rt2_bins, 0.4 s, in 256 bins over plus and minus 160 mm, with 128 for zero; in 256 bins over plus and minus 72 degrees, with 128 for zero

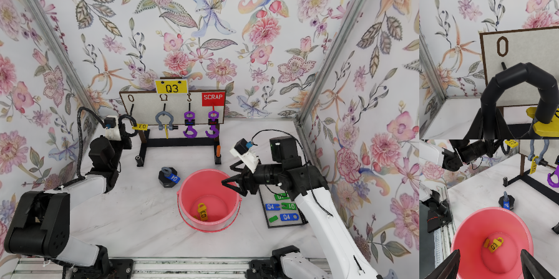R 214 -123 297, 26 83 -49, 88 -42 -24, 69. L 456 289 253, 100 3 -1, 3 -100 -8, 14. Camera -130 -55 880, 64 0 -77, 0 -100 1

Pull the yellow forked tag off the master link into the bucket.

0 131 156 119 124 139 121 134 112 104 131 132 131 121 255
